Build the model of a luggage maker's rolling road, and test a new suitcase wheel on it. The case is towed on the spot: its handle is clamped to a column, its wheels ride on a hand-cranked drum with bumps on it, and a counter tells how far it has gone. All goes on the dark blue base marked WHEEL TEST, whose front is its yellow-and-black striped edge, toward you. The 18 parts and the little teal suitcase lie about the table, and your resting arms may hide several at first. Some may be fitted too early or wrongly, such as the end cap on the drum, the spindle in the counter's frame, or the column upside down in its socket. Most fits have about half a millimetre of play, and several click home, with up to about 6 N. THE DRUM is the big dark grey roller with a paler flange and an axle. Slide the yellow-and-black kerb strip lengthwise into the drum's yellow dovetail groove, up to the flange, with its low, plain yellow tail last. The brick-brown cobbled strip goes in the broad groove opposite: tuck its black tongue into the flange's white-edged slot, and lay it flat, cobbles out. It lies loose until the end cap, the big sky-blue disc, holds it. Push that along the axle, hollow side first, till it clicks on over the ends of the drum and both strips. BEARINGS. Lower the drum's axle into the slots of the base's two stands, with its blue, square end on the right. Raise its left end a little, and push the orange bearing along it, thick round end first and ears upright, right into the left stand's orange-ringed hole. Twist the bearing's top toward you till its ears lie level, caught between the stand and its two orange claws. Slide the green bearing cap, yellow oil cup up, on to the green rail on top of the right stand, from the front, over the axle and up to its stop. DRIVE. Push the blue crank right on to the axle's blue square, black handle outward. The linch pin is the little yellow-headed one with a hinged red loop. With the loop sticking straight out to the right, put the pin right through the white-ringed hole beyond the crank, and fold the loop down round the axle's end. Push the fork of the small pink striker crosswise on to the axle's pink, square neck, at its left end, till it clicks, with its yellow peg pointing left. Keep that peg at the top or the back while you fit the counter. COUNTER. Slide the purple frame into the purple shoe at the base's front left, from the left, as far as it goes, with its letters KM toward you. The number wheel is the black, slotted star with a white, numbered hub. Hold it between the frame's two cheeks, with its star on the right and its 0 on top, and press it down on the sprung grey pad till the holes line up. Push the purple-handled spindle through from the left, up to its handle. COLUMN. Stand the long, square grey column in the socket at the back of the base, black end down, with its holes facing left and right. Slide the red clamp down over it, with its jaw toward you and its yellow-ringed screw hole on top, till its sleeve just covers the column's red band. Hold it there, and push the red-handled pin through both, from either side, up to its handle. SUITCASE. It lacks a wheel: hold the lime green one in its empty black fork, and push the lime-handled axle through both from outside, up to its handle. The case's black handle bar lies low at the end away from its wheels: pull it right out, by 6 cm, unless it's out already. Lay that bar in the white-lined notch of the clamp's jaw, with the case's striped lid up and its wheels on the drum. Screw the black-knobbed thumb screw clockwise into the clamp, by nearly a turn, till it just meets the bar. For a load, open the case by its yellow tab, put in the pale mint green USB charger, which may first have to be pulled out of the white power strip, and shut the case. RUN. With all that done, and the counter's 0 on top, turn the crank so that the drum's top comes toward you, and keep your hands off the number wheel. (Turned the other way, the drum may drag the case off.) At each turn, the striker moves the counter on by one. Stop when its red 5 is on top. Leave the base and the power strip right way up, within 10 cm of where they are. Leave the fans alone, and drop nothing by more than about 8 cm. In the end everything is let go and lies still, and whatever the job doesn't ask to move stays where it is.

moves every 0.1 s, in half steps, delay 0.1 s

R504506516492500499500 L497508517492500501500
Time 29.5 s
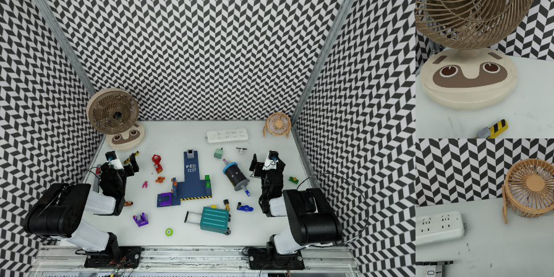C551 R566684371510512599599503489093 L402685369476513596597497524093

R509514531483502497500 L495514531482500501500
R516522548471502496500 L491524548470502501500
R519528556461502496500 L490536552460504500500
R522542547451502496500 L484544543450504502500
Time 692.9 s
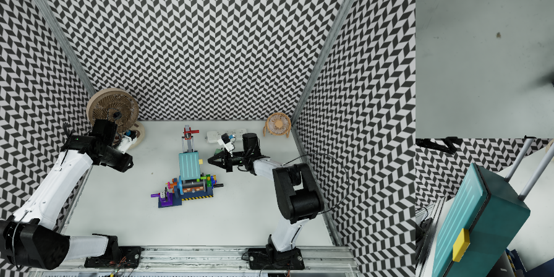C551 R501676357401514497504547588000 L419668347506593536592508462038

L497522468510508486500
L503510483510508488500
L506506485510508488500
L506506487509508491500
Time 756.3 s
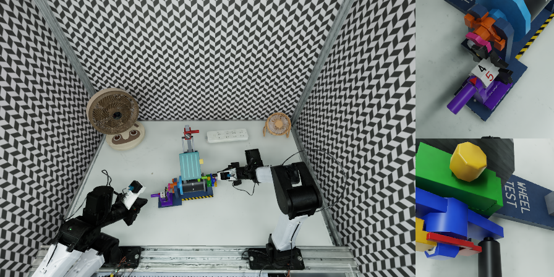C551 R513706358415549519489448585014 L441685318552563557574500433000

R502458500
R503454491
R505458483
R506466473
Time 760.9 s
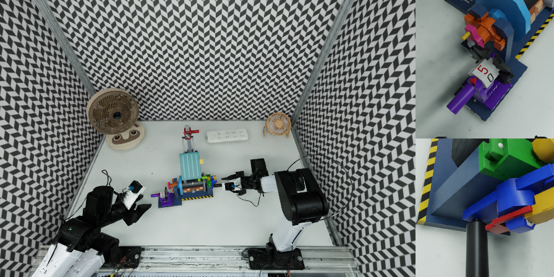C551 R519709349416550522490447584032 L441685318552563557574500433049

R529474463490492502500
R520482458488492502518
R516484459488494502518
R515480465490494502509
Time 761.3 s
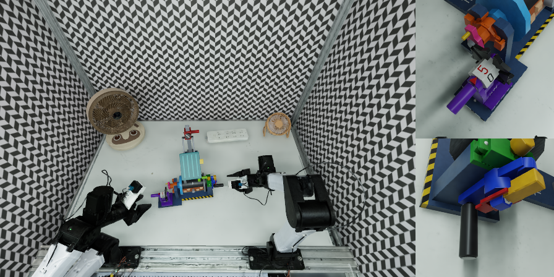C551 R524705349416551521489446583045 L441685318552563557574500433049

R511478470492496503500
R510480472492496503500
R510482470490496504500
R510482472490496504500
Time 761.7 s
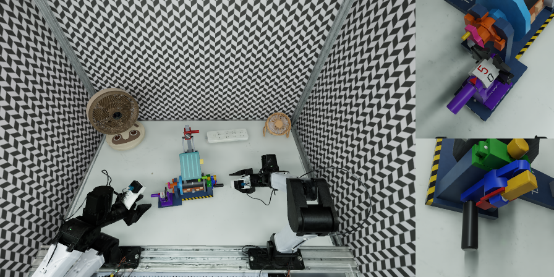C551 R527702348417551521488446583050 L441685318552563557574500433049

R508482474492496503500
R504486475492496503500
R500490474492496503500
R498492476493496505500
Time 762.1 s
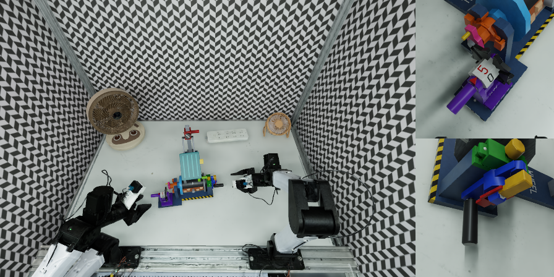C551 R528701347417551521488446583050 L441685318552563557574500433049

R499492478493496505500
R499492480493498505500
R499492480492498503500
R499494482494498503500
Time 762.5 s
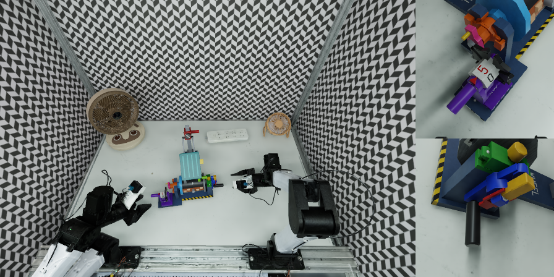C551 R528700346416551520487447584050 L441685318552563557574500433049

R498496486
R498500490
R499502494
hold
